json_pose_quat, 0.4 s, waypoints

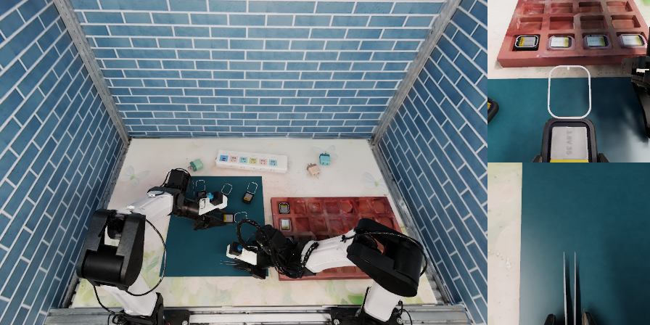R 167 64 21, 9 75 -65, 99 -11 1, 18. L 284 115 105, 0 -86 -51, -100 0 0, 37. Camera -121 65 881, 64 -2 -77, -1 -100 2
{"right": {"position": [0.167, 0.064, 0.021], "rotation": [0.275, -0.675, -0.608, -0.315], "gripper": 0.018}, "left": {"position": [0.284, 0.115, 0.105], "rotation": [0.348, 0.615, -0.615, 0.351], "gripper": 0.037}}

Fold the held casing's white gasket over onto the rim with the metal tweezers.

{"right": {"position": [0.167, 0.062, 0.017], "rotation": [0.272, -0.679, -0.607, -0.310], "gripper": 0.000}, "left": {"gripper": 0.029}}
